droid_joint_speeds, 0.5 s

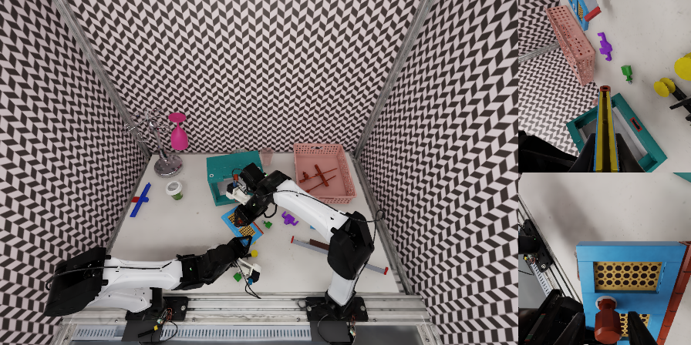R joints 43 101 91 -61 -27 -1, 238 20 179, -11 53 -84, 72 -54 -44, 39. L joints -72 75 28 18 -31 95, 192 -4 128, 72 -56 -41, -10 50 -86, 14. Camera -119 -55 878, 64 1 -77, 0 -100 -1

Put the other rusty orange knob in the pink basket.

[0.00, 0.00, -0.01, 0.01, 0.00, 0.00, 0.95, 0.00, 0.00, 0.00, 0.00, 0.00, 0.00, 1.00]
